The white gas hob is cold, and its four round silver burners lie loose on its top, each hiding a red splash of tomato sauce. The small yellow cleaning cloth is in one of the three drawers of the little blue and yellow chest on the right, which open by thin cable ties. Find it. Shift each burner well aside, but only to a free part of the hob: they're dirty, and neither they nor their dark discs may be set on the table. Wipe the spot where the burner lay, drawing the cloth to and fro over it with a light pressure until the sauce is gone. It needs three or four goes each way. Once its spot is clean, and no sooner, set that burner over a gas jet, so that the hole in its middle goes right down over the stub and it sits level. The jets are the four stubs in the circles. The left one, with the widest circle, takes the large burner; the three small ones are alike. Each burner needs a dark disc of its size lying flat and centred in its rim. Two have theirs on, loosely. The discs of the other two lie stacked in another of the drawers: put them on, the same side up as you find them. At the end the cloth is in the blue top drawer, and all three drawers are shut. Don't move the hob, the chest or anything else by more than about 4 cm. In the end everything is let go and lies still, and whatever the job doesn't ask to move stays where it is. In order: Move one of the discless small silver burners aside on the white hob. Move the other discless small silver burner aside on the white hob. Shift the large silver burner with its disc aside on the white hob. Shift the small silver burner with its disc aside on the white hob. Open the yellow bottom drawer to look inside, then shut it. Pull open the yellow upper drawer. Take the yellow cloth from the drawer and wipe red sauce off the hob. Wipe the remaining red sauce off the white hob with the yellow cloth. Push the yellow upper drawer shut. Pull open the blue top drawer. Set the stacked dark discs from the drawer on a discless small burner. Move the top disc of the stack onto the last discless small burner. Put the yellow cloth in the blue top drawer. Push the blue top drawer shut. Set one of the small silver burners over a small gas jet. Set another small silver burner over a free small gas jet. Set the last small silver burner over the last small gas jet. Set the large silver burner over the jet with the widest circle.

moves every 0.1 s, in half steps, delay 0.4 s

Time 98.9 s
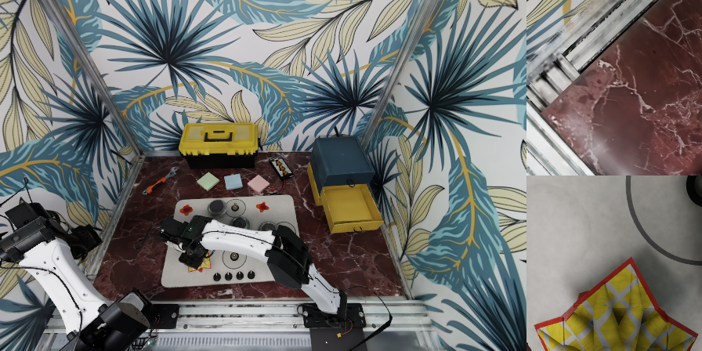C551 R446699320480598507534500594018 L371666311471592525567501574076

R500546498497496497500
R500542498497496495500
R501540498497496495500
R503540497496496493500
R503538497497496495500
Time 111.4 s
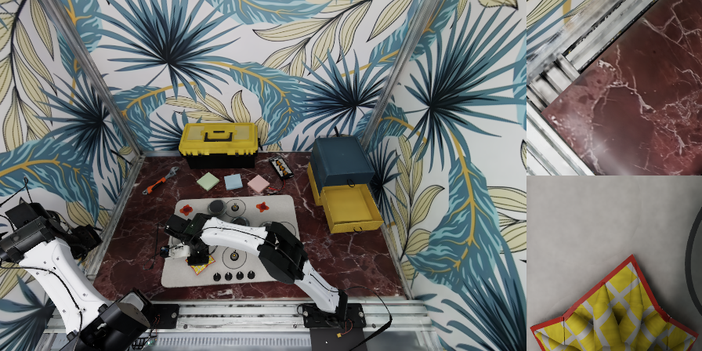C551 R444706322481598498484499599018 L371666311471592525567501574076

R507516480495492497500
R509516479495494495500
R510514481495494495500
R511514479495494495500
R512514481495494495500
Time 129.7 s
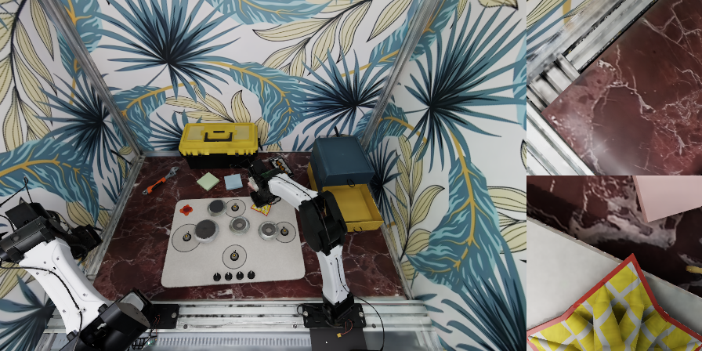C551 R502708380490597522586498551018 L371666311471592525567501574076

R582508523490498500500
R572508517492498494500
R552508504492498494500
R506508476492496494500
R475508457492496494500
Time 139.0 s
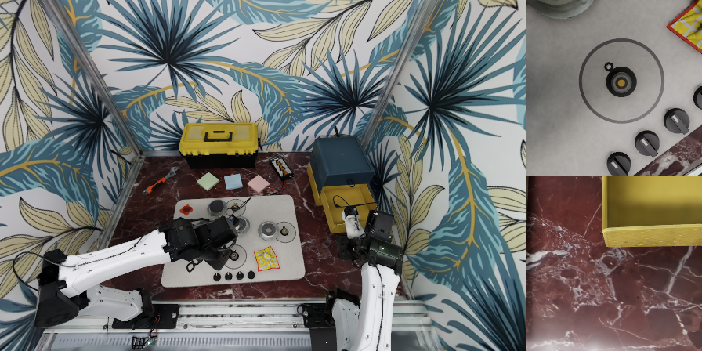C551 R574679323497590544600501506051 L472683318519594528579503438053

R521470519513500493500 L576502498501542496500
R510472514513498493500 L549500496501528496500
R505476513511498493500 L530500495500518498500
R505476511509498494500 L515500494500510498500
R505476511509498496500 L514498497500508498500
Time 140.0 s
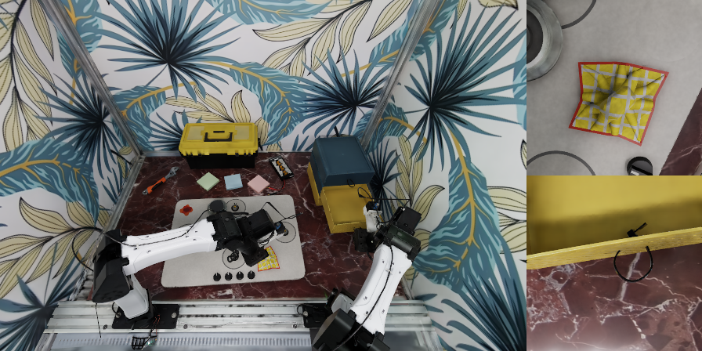C551 R587678327500589545600502495051 L500686320531593517546501411053

hold
hold
hold
hold
L505516503500520502500
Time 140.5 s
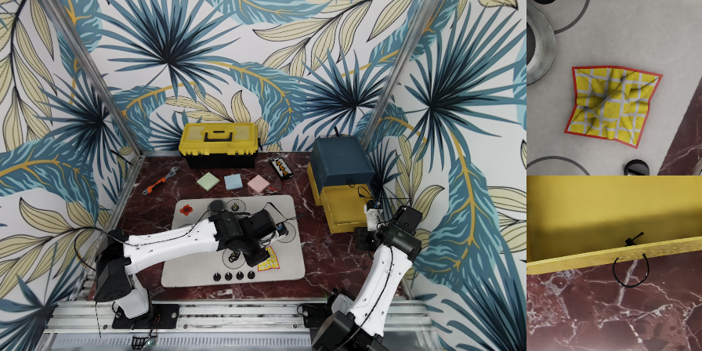C551 R587676327501588547600501496051 L501686320532593516544500410053

L510530506500542502500
L514544507500558502500
L513550509500568500500
L511552512502572500500
L510552508500574500500
L509554502500568500500
L507550502500562498500
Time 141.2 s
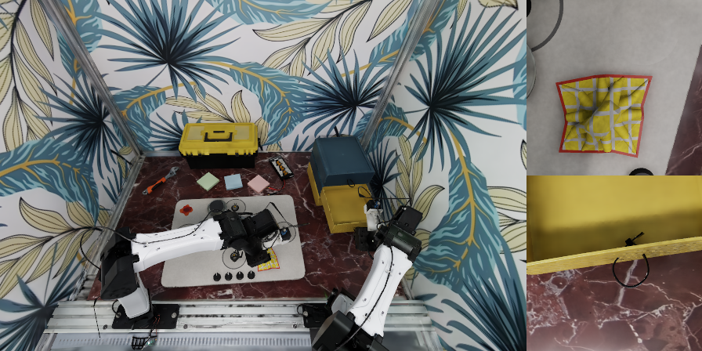C551 R587676327501588547600501496051 L504690319534594510525501403053

L507542502499542496500
L503540503499526496500
L500542502499512496500
L494550499498506499500
L487544499
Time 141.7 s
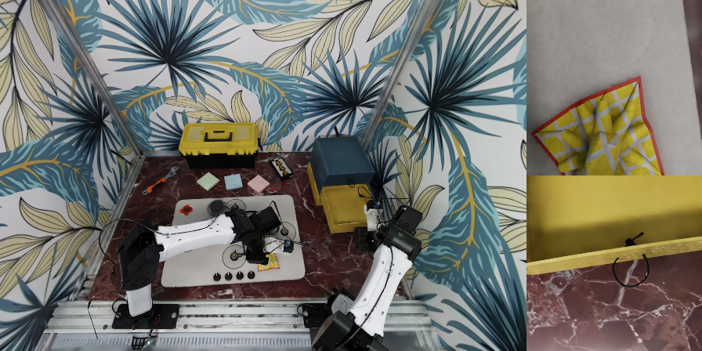C551 R587676327501588547600501496051 L507701320534594496485501401053

L488530501
L490518502
L488512501
L485514499495498503500
L484514500495498503500
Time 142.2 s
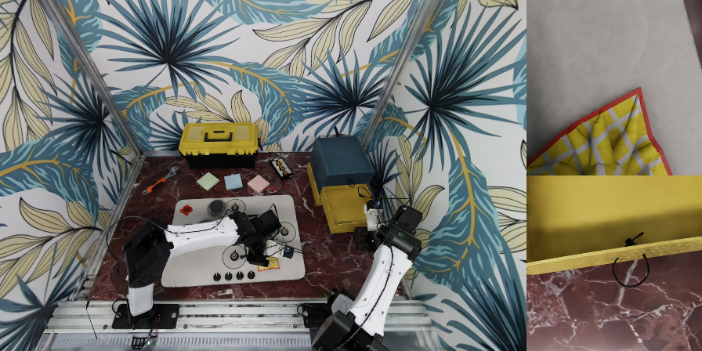C551 R587677327501588547600501496051 L509707321535593494476503403053

L485514499495498503500
L489510499
L495504497
L497502497
hold
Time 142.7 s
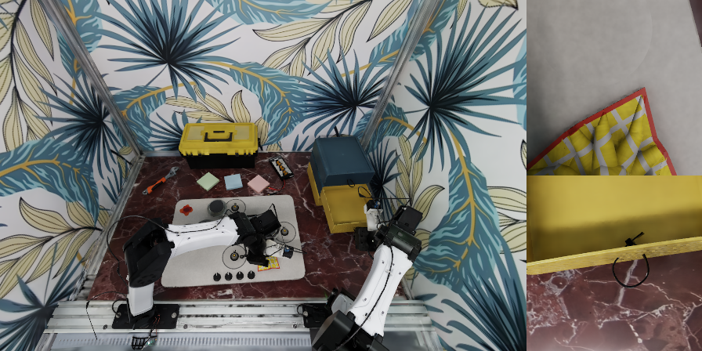C551 R587677327501588547600501496051 L508708321536593493477502403053

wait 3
L500500498500500502494
L500500500500500502494
L500500500500500500488
L500500500500500500488
L500500500500500500488
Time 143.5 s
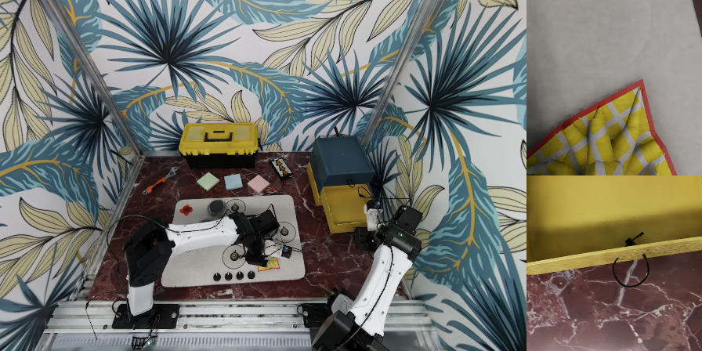C551 R587677327501588547600501496051 L507709321535593492477501403051

L500500500500500500488
L500500500500500500488
L500500500500500500488
L500500500500500500488
L500498500500500500489
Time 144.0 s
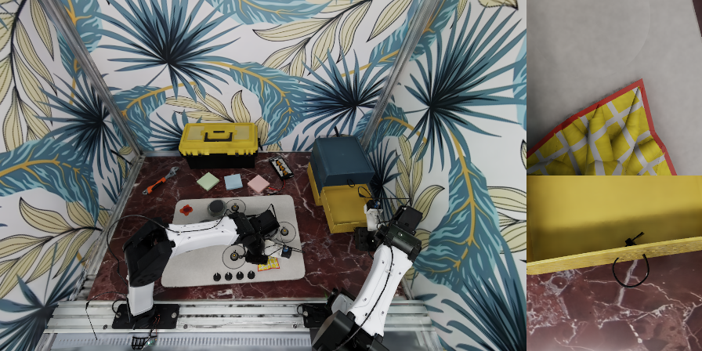C551 R587677327501588547600501496051 L507709321535593492477501403031

L500500500500500500490
L500500500500500500494
L500500500500500500494
L500500500500500500494
L500500500500500500504
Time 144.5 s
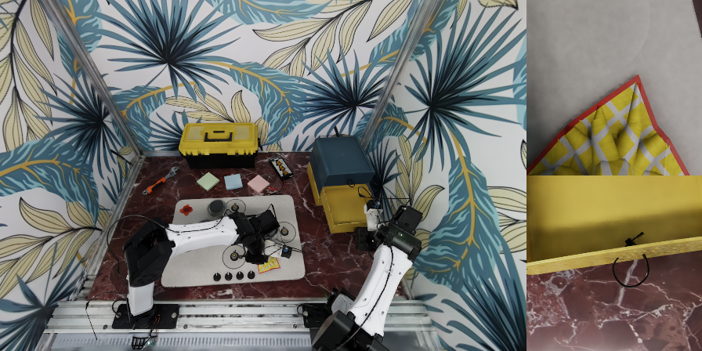C551 R587677327501588547600501496051 L507709321535593492477501403018

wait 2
L500478500
L500456500
L500434500
L504418501
L502410500
L500406498
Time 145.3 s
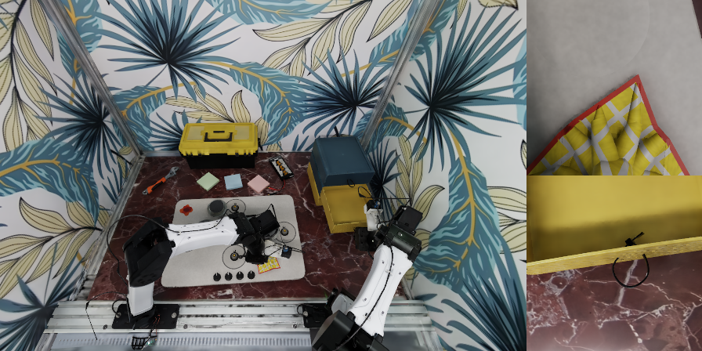C551 R587677327501588547600501496051 L507708321534594492477500403018

L499422496
L499438496503500495500
L497456495
L500464498503498495500
L504464501504498493500
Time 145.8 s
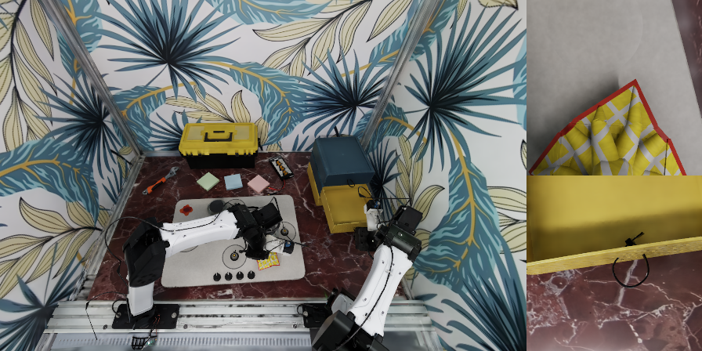C551 R587677327501588547600501496051 L507699321533594491477499403018

L507462502504498491500
L507464502504498491500
L507472502504498493500
L504486501
hold
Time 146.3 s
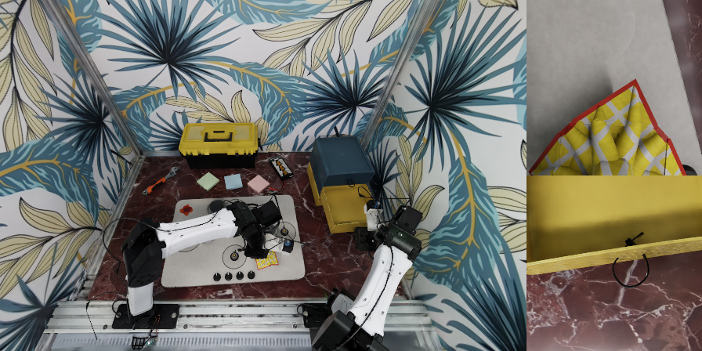C551 R587677327501588547600501496051 L506697321531594490477498403018

L500506498
L500506498
L500506498
L500506498
L500506500
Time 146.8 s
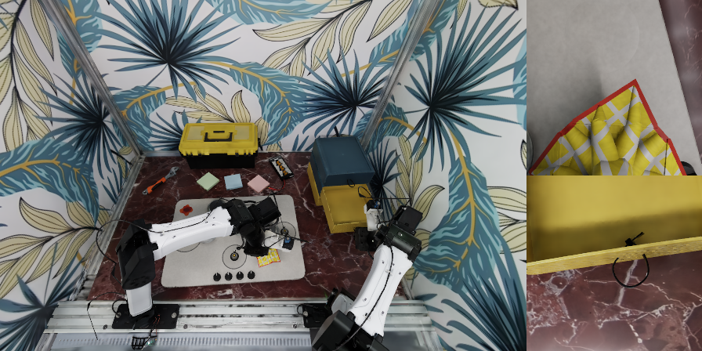C551 R587677327501588547600501496051 L507692321535593493478501403018

L500506500
L500506500
L500506500
L500506500
L499506502
L499506502
L486506510500494500500
L473506517498486500500
L450502531500472500500
L436488549501462498500
L414478569505446495500
L404478579505438495500
L393484582505432495500
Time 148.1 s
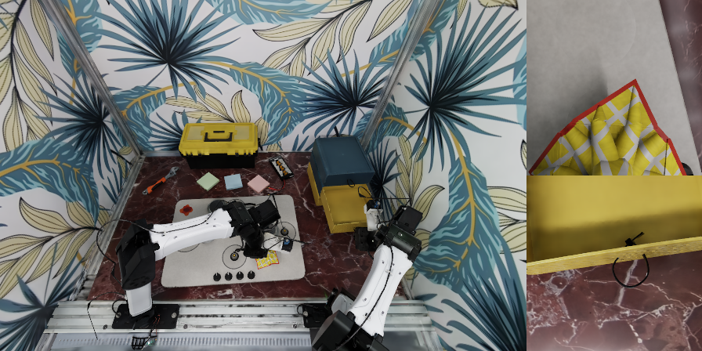C551 R587677327501588547600501496051 L505695321533594492480499402018

L391488583503430497500
L390490581503428497500
L390490581503428497500
L390492581503428497500
L388492579503428497500
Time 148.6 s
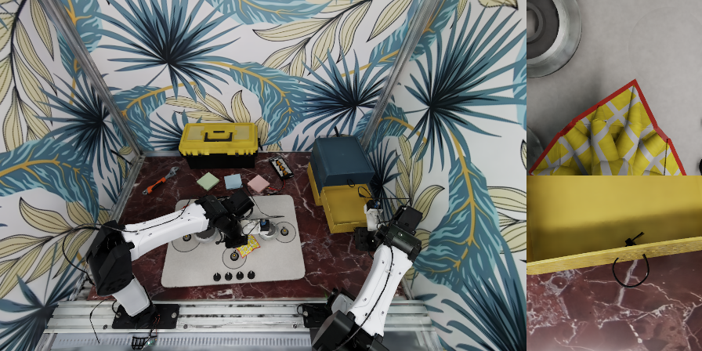C551 R587677327501588547600501496051 L486694333534594505515500401018

L388492579503430497500
L385492578504430499500
L385492576506430499500
L385492576506430499500
L384492574504430499500
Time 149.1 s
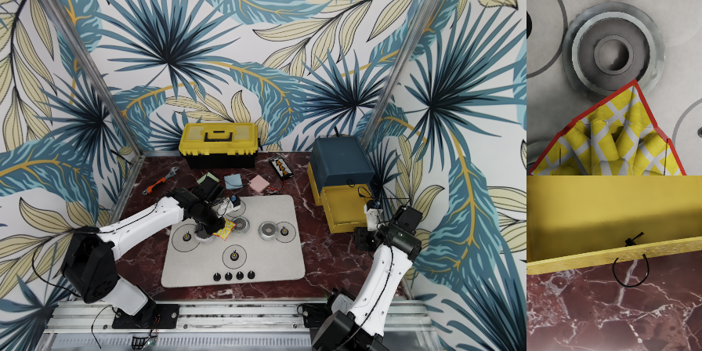C551 R587677327501588547600501496051 L463694348528594520558500419018

L383492576504430499500
L389498577504430499500
L395504577504428501500
L420526561502446501500
L440542548502464501500
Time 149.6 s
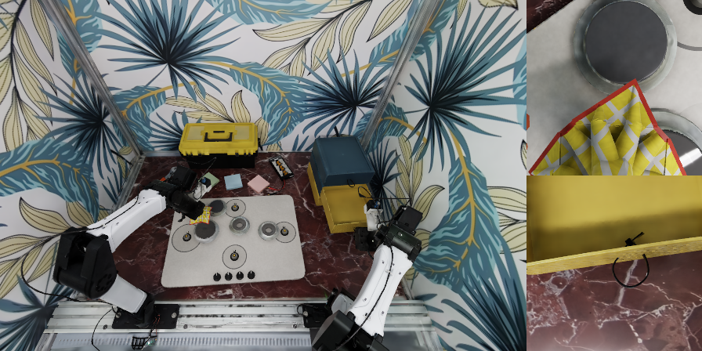C551 R587677327501588547600501496051 L440694362517594530588500453018

L465558533504482501500
L477572522504490501500
L487564514502494501500
L487546515
L488530519506496501500
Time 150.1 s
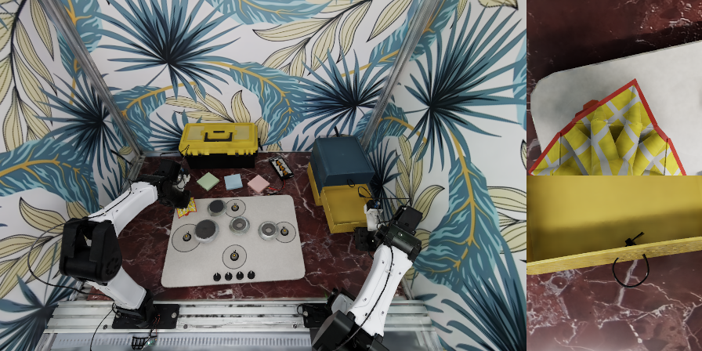C551 R587677327501588547600501496051 L424698372505594535599500485018

L488528517504496501500
L486524512
L485520508
L485512506
L484510504
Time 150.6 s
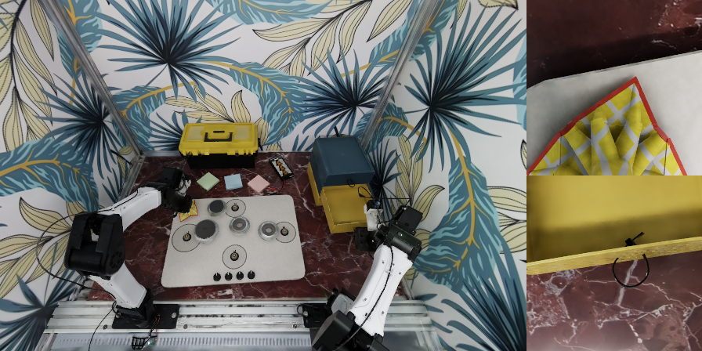C551 R587677327501588547600501496051 L423707373505593535599500487018

L486512503
L486512501
L488512501
L492510500
L493510498
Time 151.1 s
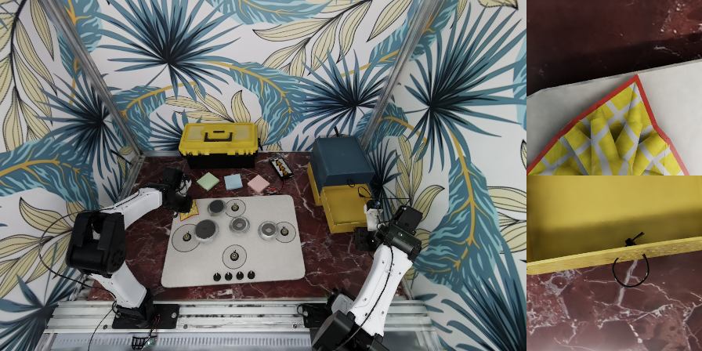C551 R587677327501588547600501496051 L423709374505593536599500487018

L495508497
L495508497
L495508497
L495508497
L495508497
L495508497
L495508497
L495508497
L495508497
L495510497
L495510497
L483510498
L469510499
L457510500
L454510497
L469510491495504503500
L485510487493506504500
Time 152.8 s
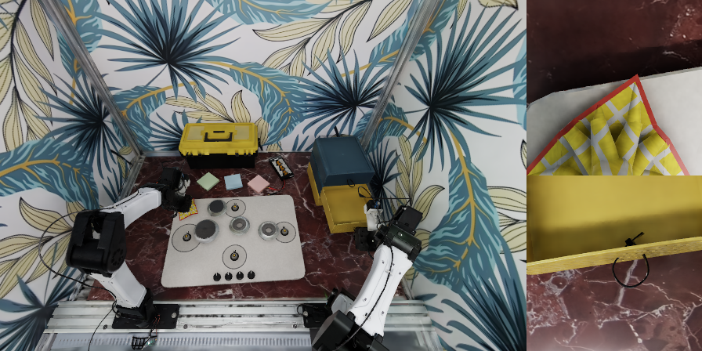C551 R587677327501588547600501496051 L421709375505593537599499489018

L522510482492506502500
L552510477492504502500
L576510475492504502500
L594510471492504500500
L575512471491504496500
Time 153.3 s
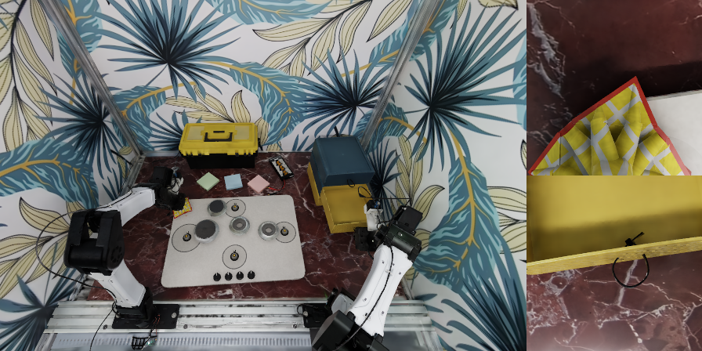C551 R587677327501588547600501496051 L415709377504592539600500491018

L551512471488502493500
L503512477488500493500
L472512480488502493500
L451512483488504493500
L429512487489504497500
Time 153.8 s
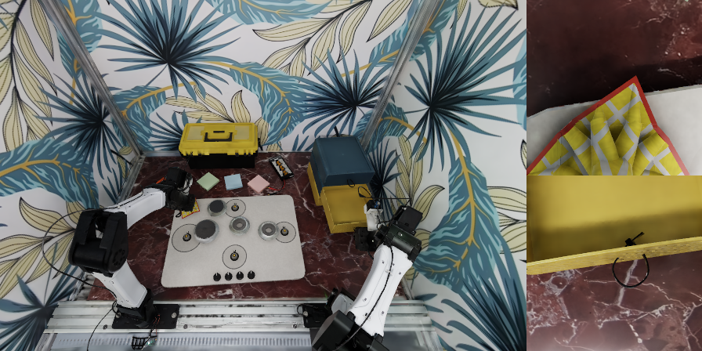C551 R587677327501588547600501496051 L424709377500591541599505490018

L442512483490506502500
L474512480490508502500
L527512475490510502500
L559512471490508502500
L581512468490508502500
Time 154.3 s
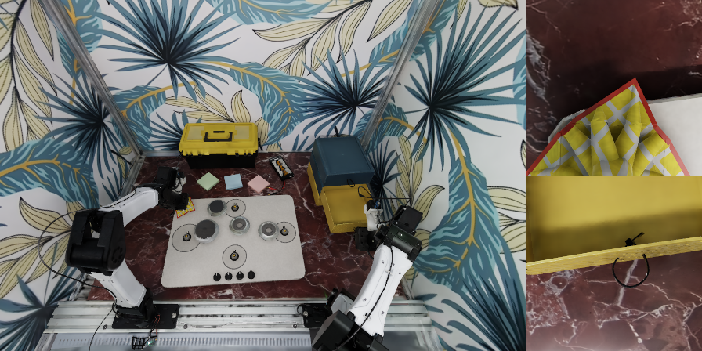C551 R587677327501588547600501496051 L416709378503591540600499493018

L600512463487506499500
L580512464486504493500
L553512466485502491500
L503512472485502491500
L473512476486504493500
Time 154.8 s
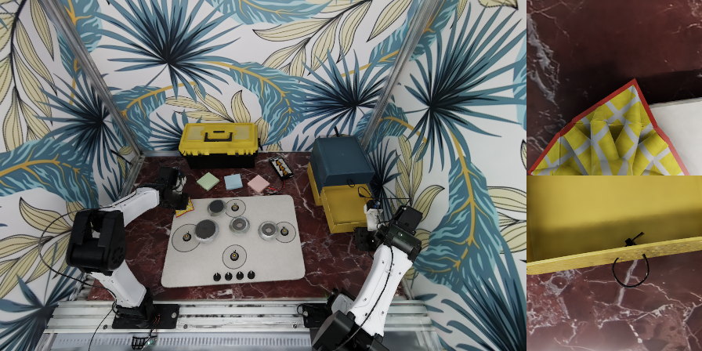C551 R587677327501588547600501496051 L419709378499591541600505491018

L452512479486506493500
L432512482487506497500
L444512481488506501500
L472512478488508503500
L524512473488510503500
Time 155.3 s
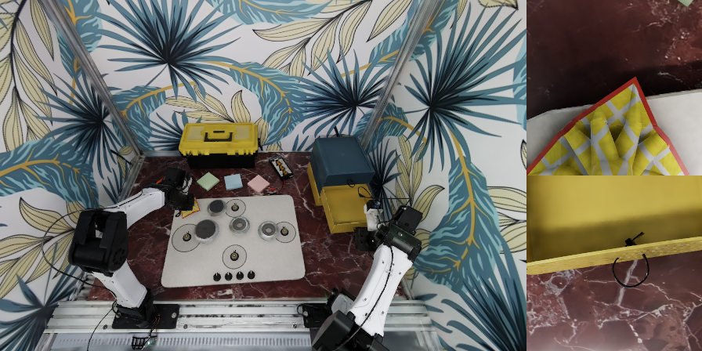C551 R587677327501588547600501496051 L423709378503591541600501491018

L556512468488508503500
L578512466488506503500
L598512462487506499500
L579512462486504495500
L553512464486502493500
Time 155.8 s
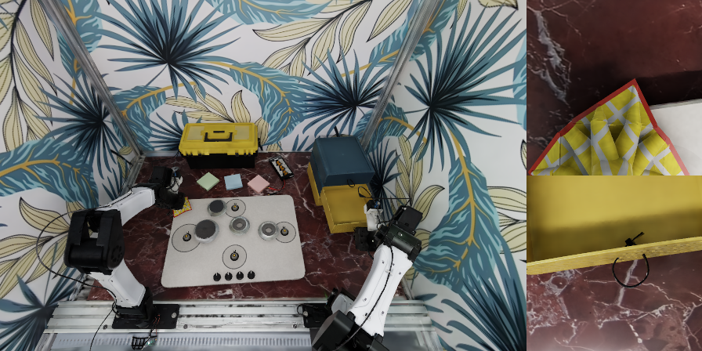C551 R587677327501588547600501496051 L415709378503591541600501492018

L503512470485502491500
L473512476486504493500
L451512477486506493500
L429512480487506497500
L444512481488504501500
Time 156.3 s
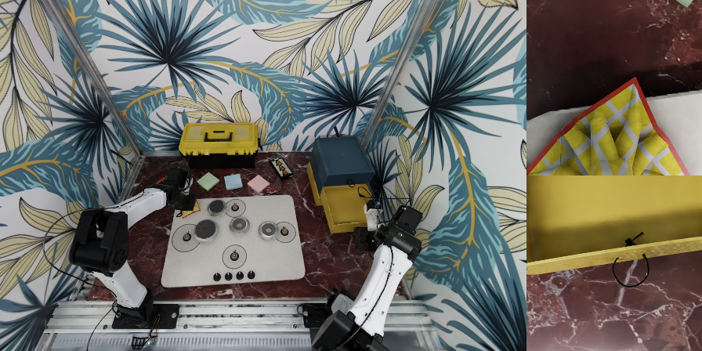C551 R587677327501588547600501496051 L424709378499591542599505491018

L471512476488508503500
L526512471488510503500
L558512467488508503500
L578512464488506503500
L598512462487506499500
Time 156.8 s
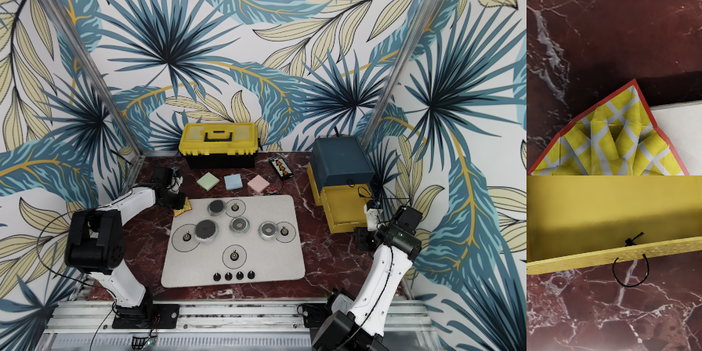C551 R587677327501588547600501496051 L415709378503591541600499493018

L579512462486504493500
L553512464486504493500
L503512470486502493500
L473512474486504493500
L479492474486506493500
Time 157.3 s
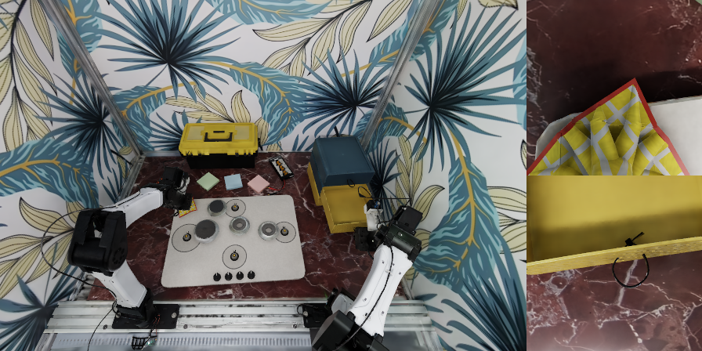C551 R587677327501588547600501496051 L422709378499591542599505491018

L485470473487506497500
L491448473488506501500
L501428477492506500500
L508408490500506498500
L510394498505506497500
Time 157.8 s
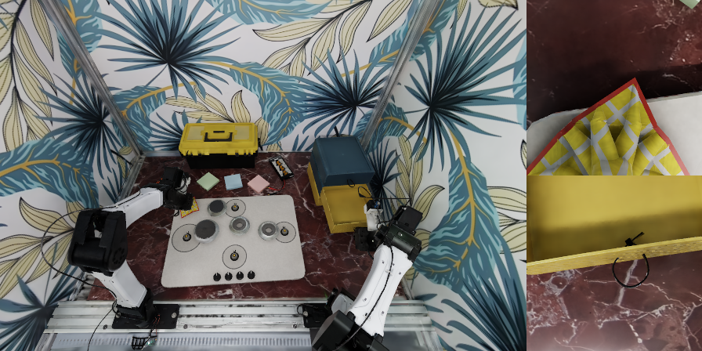C551 R587677327501588547600501496051 L422709378503591540600500492018

L520394474507506496500
L531400451507506496500
L544414421505506497500
L555428406505504497500
L543452423
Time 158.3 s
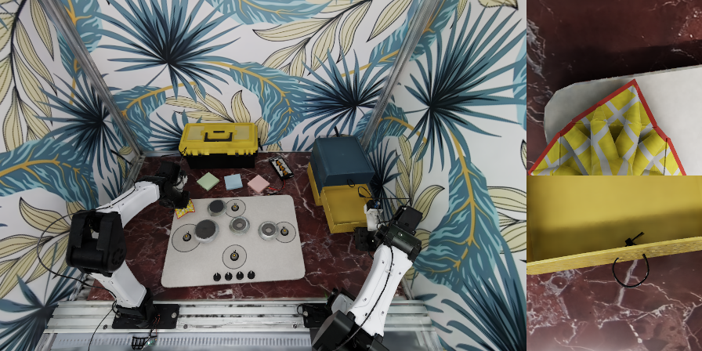C551 R587677327501588547600501496051 L420702375502594533600501491018

L524466455
L512474483
L507476488
L510476489
L510476489
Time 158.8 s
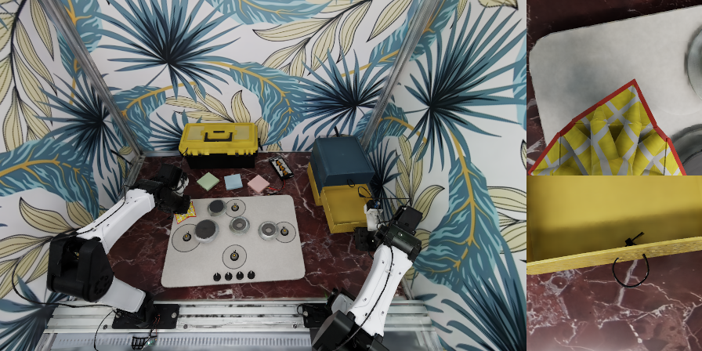C551 R587677327501588547600501496051 L426692363503594535599502488018

L508476492
L509480496
L508488498
L506496501
L504498501
